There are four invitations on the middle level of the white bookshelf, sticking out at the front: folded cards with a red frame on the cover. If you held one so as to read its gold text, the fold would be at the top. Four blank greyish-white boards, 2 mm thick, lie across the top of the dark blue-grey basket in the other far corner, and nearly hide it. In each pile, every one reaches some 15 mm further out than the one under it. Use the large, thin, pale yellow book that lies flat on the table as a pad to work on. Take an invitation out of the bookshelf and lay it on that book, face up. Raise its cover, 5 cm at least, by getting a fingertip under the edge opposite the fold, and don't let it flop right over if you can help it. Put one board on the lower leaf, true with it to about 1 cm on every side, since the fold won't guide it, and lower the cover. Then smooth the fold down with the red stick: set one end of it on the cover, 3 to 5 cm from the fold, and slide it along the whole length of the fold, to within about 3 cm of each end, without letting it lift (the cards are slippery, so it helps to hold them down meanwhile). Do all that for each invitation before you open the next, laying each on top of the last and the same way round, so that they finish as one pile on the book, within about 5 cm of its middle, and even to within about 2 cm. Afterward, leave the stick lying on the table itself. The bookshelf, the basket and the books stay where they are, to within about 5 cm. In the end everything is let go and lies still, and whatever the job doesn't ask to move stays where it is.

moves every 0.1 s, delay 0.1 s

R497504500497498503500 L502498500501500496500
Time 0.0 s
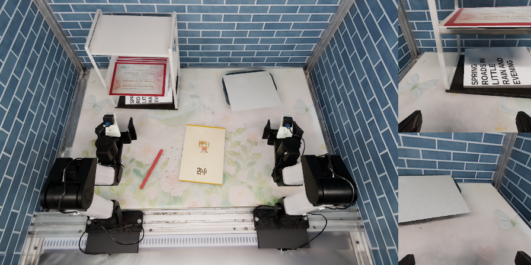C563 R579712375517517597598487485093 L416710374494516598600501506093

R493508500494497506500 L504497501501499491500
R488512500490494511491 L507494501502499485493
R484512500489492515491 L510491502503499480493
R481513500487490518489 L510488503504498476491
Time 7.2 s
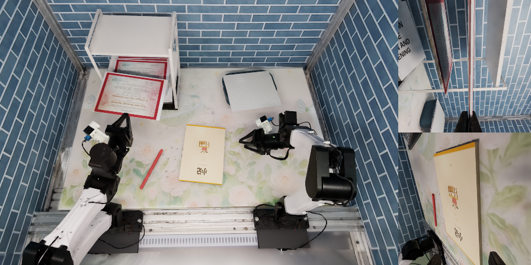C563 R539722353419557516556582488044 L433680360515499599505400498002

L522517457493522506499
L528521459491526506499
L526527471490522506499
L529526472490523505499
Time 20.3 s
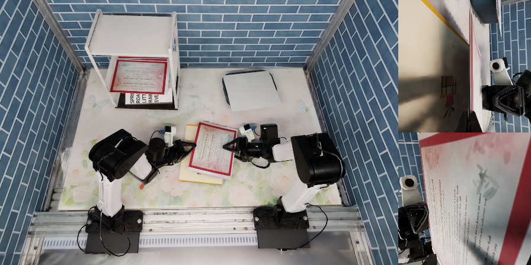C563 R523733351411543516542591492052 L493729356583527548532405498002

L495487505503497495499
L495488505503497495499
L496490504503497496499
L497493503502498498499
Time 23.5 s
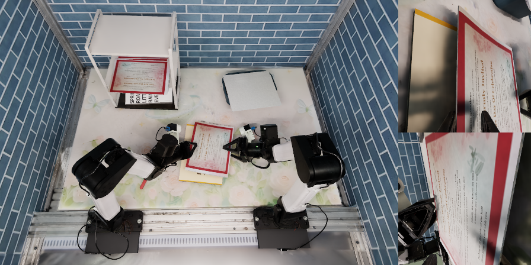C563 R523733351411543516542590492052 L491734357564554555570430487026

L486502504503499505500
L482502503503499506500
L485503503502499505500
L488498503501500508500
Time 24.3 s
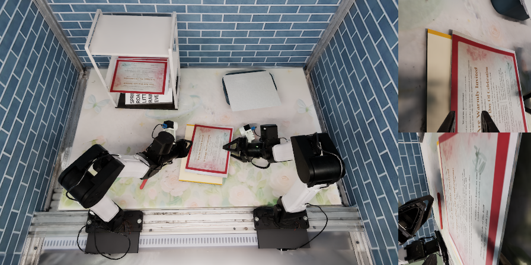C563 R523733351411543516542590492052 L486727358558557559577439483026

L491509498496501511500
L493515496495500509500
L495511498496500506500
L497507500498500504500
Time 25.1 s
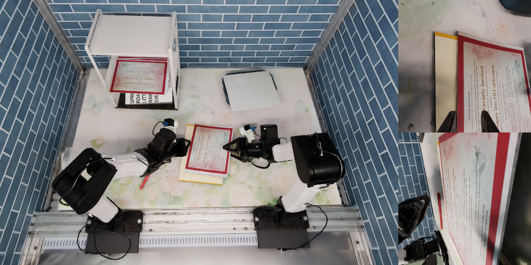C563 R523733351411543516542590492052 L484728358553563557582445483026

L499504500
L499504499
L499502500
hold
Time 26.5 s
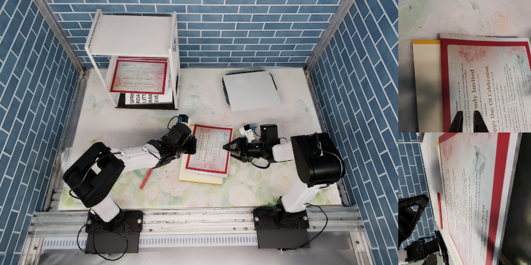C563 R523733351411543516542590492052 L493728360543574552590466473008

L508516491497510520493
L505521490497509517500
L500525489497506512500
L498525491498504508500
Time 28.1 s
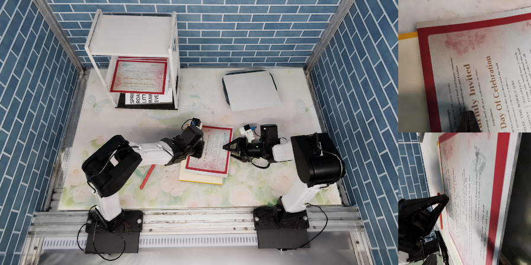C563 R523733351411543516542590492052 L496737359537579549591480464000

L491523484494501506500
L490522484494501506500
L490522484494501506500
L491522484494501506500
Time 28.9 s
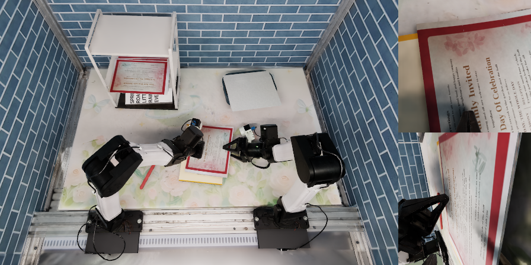C563 R523733351411543516542590492052 L496737359537578550591480463000

R499493501499500497489 L490522484493501506500
R497487501499500494489 L490522484493501506500
R494479502498499488484 L490522484493501506500
R491474502498498484490 L490522484493501506500
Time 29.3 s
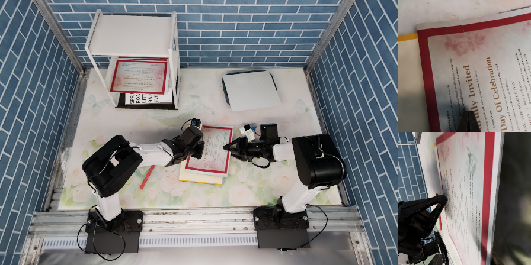C563 R523732351413546516545589490039 L496737359537578550591480463000

R490476500497499480490 L490522484493501506500
R492482498495500477495 L490522484493501506500
R493485496494500476495 L490522484493501506500
R493484496493500476500 L490523483493501507500
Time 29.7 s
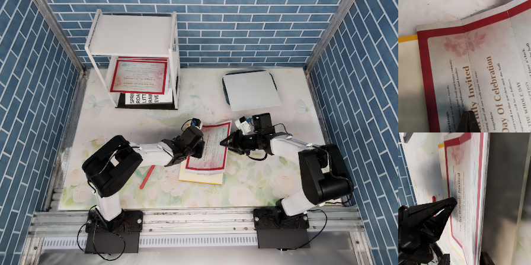C563 R519725353423562515561579490027 L497737360537578550591480463000

R495484496494501476500 L490523483492501507500
R496484496494501477500 L489523483492501507500
R498487495495501480493 L489523483492501506500
R499490495495501483493 L489523483492501507500
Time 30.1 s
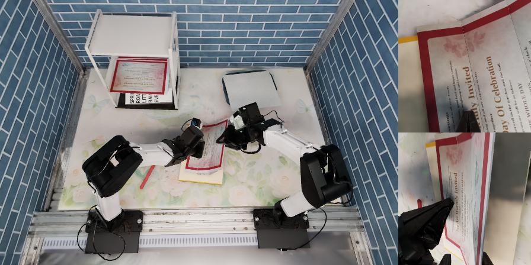C563 R515719354441580511579560488023 L497737360537578551591480464000

R502497495495501488488 L490522483492501506500
R506504494495502491492 L490522483492501506500
R506505493496502494500 L490522483492501506500
R503502494497501496500 L490522483492501506500
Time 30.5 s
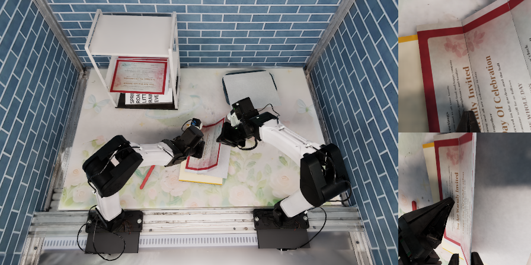C563 R515718354448585511583553486011 L497737360537578551591480464000

R501501495497500497500 L490522483492501506500
R501500495498500498500 L490522483492501506500
R500500497 L489522483492501506500
R499499498 L490522483492501506500
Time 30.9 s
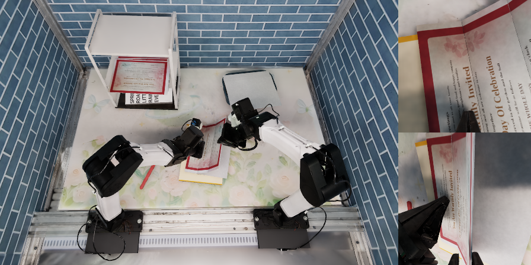C563 R516719353449586509584551485011 L497737360537578551591480464000

L490522483492501506500
L489522483492501506500
L490522483492501506500
L490522483492501506500
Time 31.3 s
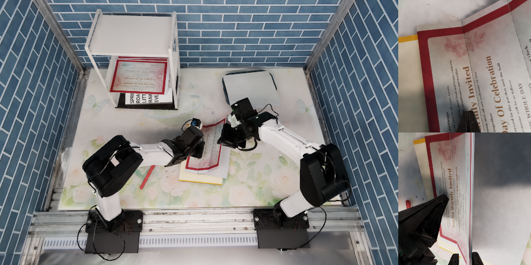C563 R516718353450586509585551485011 L497737360537578551591480464000

L490522483492501506500
L489522483492501506500
R502501500500500502489 L490522483492501506500
R503503499501500504489 L490522483492501506500
R503503499501500504500 L490522483492501506500
R501502499500500504500 L490522483492501506500
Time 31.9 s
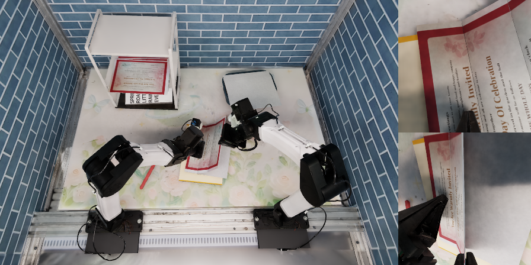C563 R517719352450586509585550485002 L497737360537578551591480464000

R501501499501499508500 L489522483492501506500
R502500498502499511499 L490522483492501506500
R504501498503499517499 L489522483492501506500
R504500498504499520499 L490522483492501506500
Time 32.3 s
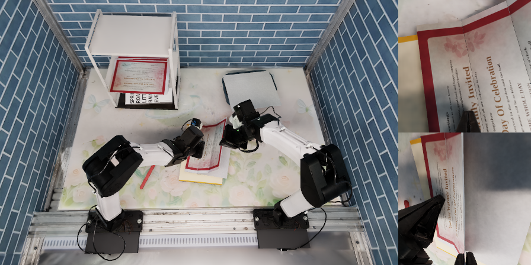C563 R518720352447584509583554485002 L497737360537578551591480464000

R504500498504499524499 L490522483492501506500
R505500498505499525499 L489522483492501506500
R504499498505499526500 L488511483493502507500
R503497498505499525499 L486500483493502508500
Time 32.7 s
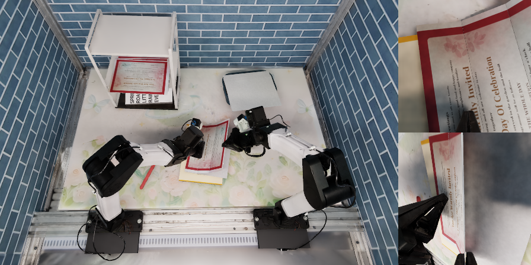C563 R520723352432573512571569487002 L497737360537578551591480464000

R501494498504499522500 L484487484495503509500
R500493498504499519500 L483474484497503509500
R500493497500501511500 L484467479505503508514
R499493495497502505499 L487462476514502506507
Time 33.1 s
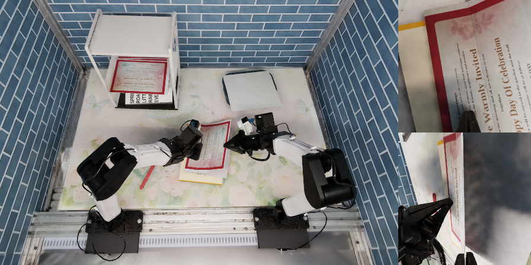C563 R521723352421559514558581489002 L492735356532583547592486462002

R496488494494503496499 L488464471521502505505
R495482493493503490499 L486470469524500506500
R490476496494503484499 L486472475526498507500
R490477496494503481499 L488468479528496506500
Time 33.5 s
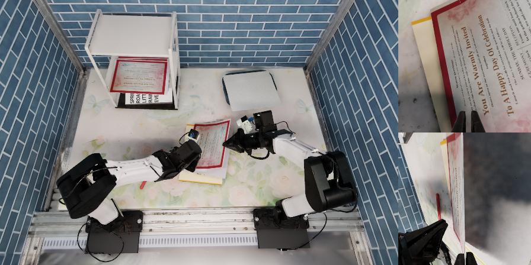C563 R519719352423562514561578485002 L489729344528577557590500456006

R491483496493503479499 L491465482528494507508
R493487496493503478499 L492464482528492507508
R494490497494503481499 L495465482526491509510
R494495499494502483499 L494466481525490511506
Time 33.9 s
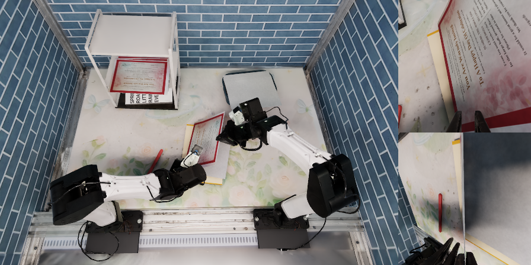C563 R511707353436576512574565486002 L489722333521562576587524457016

R493497501496501488499 L503465483524489512512
R491496503498500492499 L509467484522488513509
R494498502499500495499 L506473490517489510505
R495497502 L507476490513492507510
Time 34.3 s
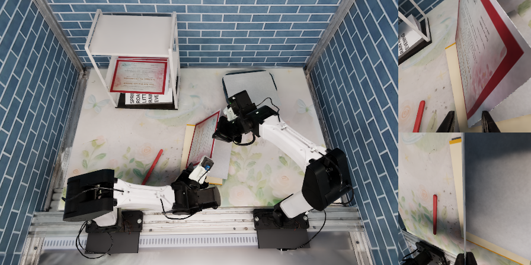C563 R508705353444582510581557485002 L494715327508548587584544468027

R498499502 L502478493511493506509
R501502501 L503480493511494507505
R501503501 L503482493509495506500
R501503501 L500483495508496505500
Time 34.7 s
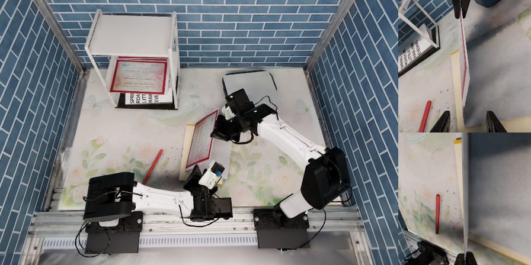C563 R507705353444582510581557485002 L499712324501543590583551475036

R501503501 L499483496507496504505
R501503501 L499484497507497504505
R501502501 L501485496507498504500
L501485496507498504500
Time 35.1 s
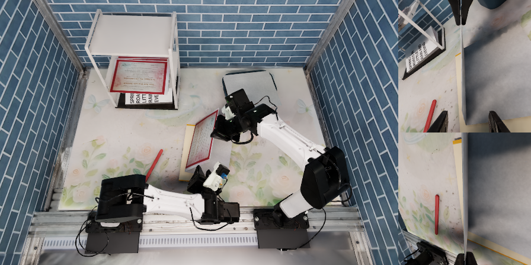C563 R507705354444582510581557485002 L500711323496540592581555480040

L502485496507498504500
L500486497506499503500
L497487498505500502500
L496488499504500502500
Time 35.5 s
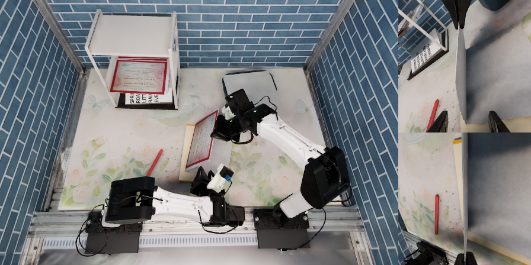C563 R507705354444582510581557485002 L501710322494538592580557482040

L497488499504500501500
L498488499504500500500
L499489499504501500500
L500491500503501500500
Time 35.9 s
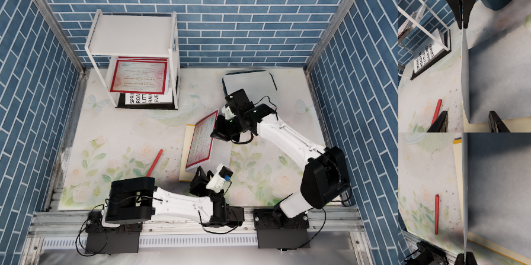C563 R507705354444582510581557485002 L501709322493536593580558483040

L500493500
L499495500
L500496500
L500497500
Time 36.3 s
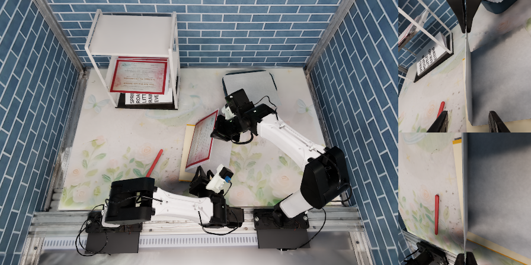C563 R507705354444582510581557485002 L500708322494534594579559484040

L500497500
L500498500
L500498500
L500498500
hold
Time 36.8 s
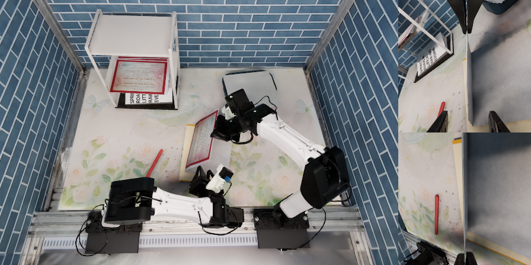C563 R507705354444582510581557485002 L500707322494534594579559484040

hold
hold
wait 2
R504499499 L502504508500500500494
R507499498 L503507516500500501494
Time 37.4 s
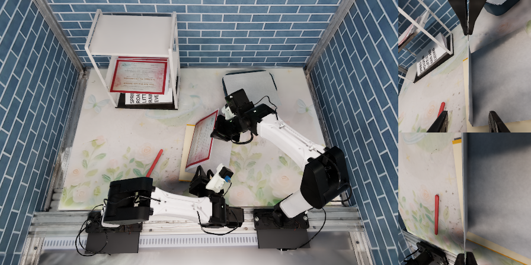C563 R507705354444582510581557485002 L501707322494534594580558484039

R506499498 L504509522500500501490
R506499498 L503510528500499501493
R505499497 L503507520501500501468
R504499496 L503504511501501500471
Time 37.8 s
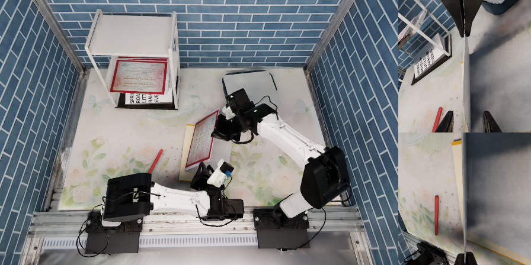C563 R508705354444582510581557484002 L501709327494535594579559483020

R504499496 L503502504501501500490
R501498495 L502502503
R501498495 L502502502
R500498495 L501502502
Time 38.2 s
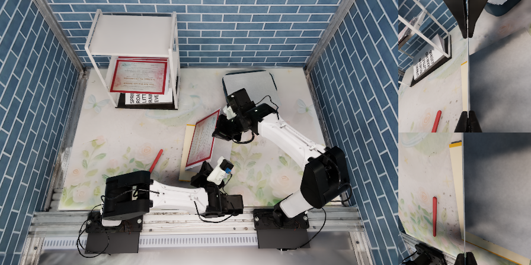C563 R509706354445583511581556484002 L502709329494534594579559483002

R500498495 L501502501
R499498496 L500502501
R498498496500499501520 L499502501
R498498496500499501520 L499502501
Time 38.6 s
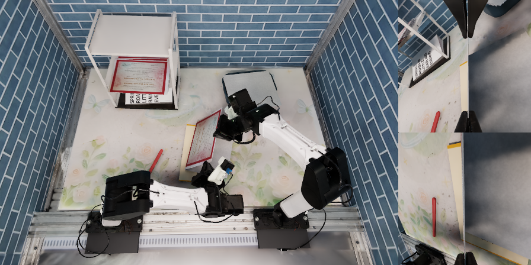C563 R510706354445583511581556483004 L502709329495534594579559483002

R498498497500499501514 L499501501
R499498500 L498501501
L498502501
R500500502 L498502501
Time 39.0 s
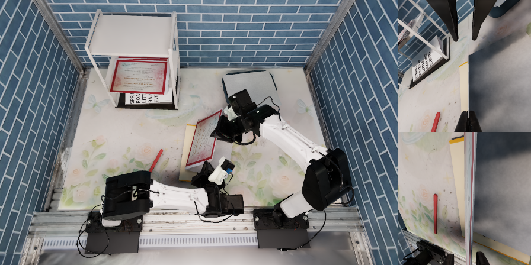C563 R509705353444582510581557484020 L503709329495534594579559482002

R503495501 L498502501
R507490501 L498501501
R512482500501500500508 L498501501
R515475501502500500508
R521478508504507502507
R528485514506513504500
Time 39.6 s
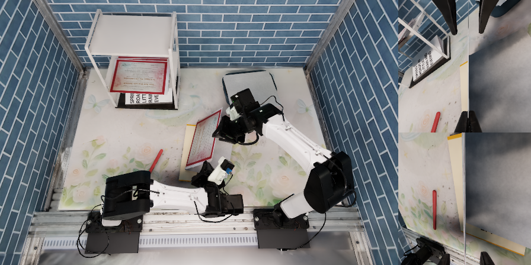C563 R512701352444582510580557483029 L502710329495534594579559483002

R534495517506519505505
R536502519506523506500
R535502523507525506506
R535500527509526507500
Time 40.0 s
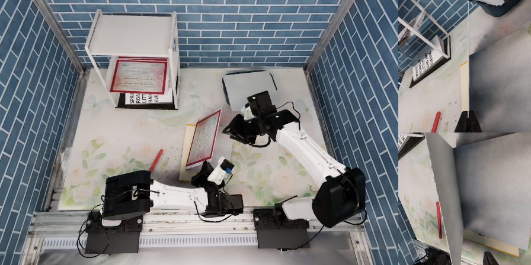C563 R522700353443579522574561473035 L502710329495534594579559483002

R537497530511527507505
R538497530511527506500
R539497529511528506500
R539496529512528506500
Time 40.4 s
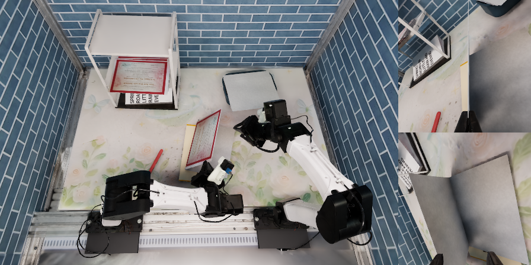C563 R533702358446573541562568460040 L502710329495534594579559483002

R541497528512528506500
R542495528512528507500
R543494528512528507500
R544494527512528507500
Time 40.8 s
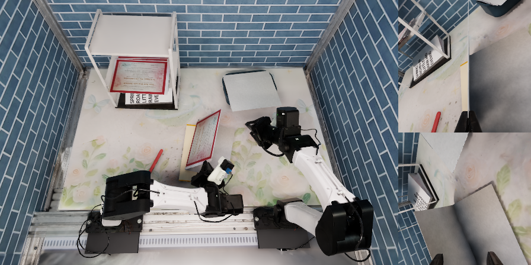C563 R544703362454567558546574451040 L502710329495534594579559483002

R544493526513528506500
R543493524513527506500
R534491520511521504500
R531489519510519504500
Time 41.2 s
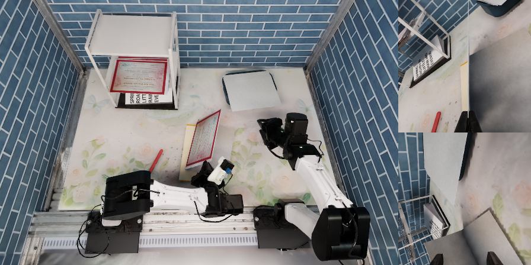C563 R555705366465560572528580447040 L502710329495534594579559483002

R529489517510517503500
R529491515509517503500
R527493512508515502500
R521492511507512501500
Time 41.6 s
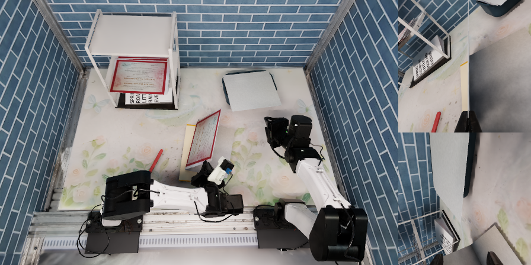C563 R561705369473555579518584448040 L502710329495534594579559483002

R519491511507511501500
R519492510506511500500
R520493509506511500500
R521494508506511500500
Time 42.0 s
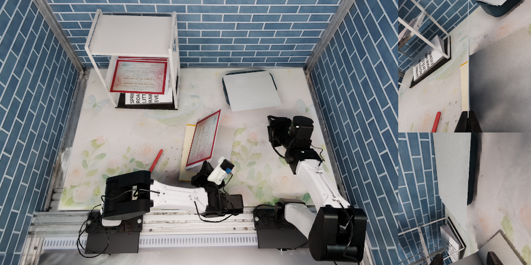C563 R564704370477552582513585450040 L502710329495534594579559483002

R521495508506511501500
R519494508505509500500
R515493508505508500500
R513493507505506499500
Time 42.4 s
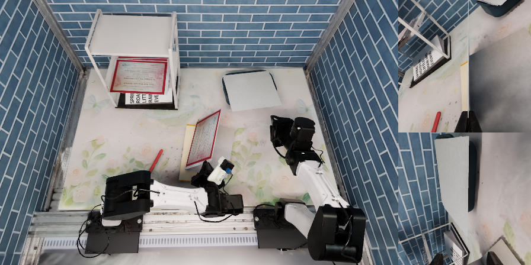C563 R567704371481550584509586451040 L502710329495534594579559483002

R511494506504506499500
R511495505503505499500
R511495505503505499500
R509496505503504499500
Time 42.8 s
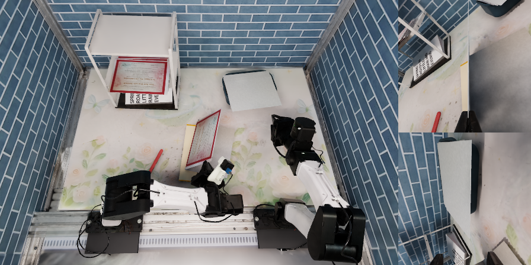C563 R568703372483549586508587452040 L502710329495534594579559483002

R506497504502503499500
R503500502
R502502501
R500503500
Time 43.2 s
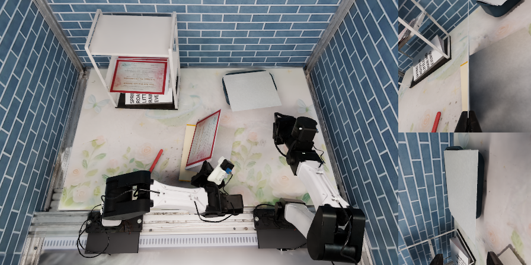C563 R569702373486546587508589454040 L502710329495534594579559483002

R500503500
R499502499
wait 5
R497507505502500501500
R494513511505500501500
